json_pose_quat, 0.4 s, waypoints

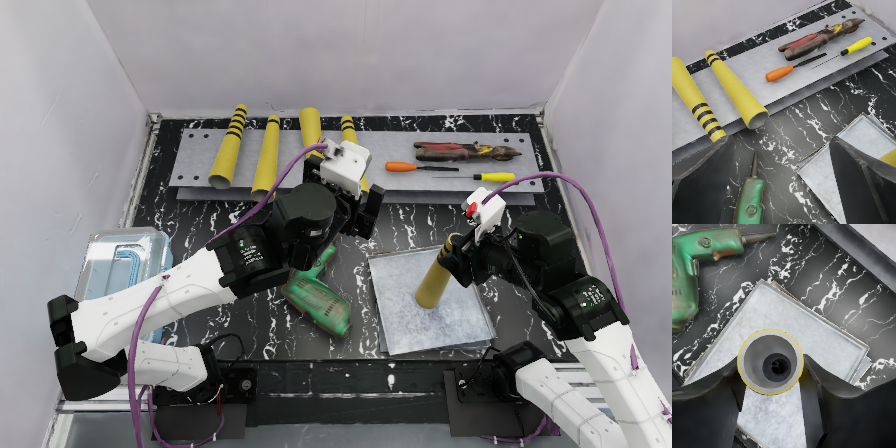R 187 -170 234, 64 60 -49, 68 -73 -1, 35. L 242 5 354, 85 -48 -19, -50 -87 -4, 72. Camera -174 33 940, 51 1 -86, 0 -100 -1
{"right": {"position": [0.187, -0.170, 0.234], "rotation": [0.189, -0.803, -0.314, -0.470], "gripper": 0.035}, "left": {"position": [0.242, 0.005, 0.354], "rotation": [0.150, 0.743, -0.211, 0.618], "gripper": 0.072}}

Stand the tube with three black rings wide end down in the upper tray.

{"right": {"position": [0.188, -0.170, 0.234], "rotation": [0.187, -0.802, -0.313, -0.473], "gripper": 0.050}, "left": {"gripper": 0.073}}
